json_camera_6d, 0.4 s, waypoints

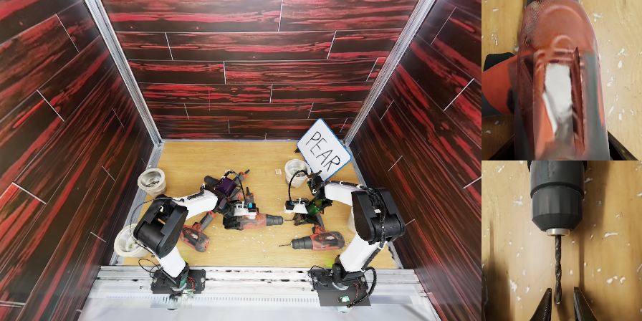R 248 273 910, -51 67 54, -1 -63 78, 21. L 0 266 894, 52 59 62, -4 74 -68, 69. Camera 897, -1 -63 -78
{"right": {"position": [0.248, 0.273, 0.910], "rotation": [-0.860, -0.391, -0.328, -0.009, -0.631, 0.776], "gripper": 0.021}, "left": {"position": [0.000, 0.266, 0.894], "rotation": [0.854, -0.329, -0.402, -0.036, 0.735, -0.677], "gripper": 0.069}}

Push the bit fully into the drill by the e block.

{"right": {"position": [0.263, 0.274, 0.899], "rotation": [-0.870, -0.419, -0.259, -0.006, -0.517, 0.856], "gripper": 0.022}, "left": {"position": [0.000, 0.266, 0.894], "rotation": [0.854, -0.329, -0.402, -0.036, 0.735, -0.677], "gripper": 0.028}}
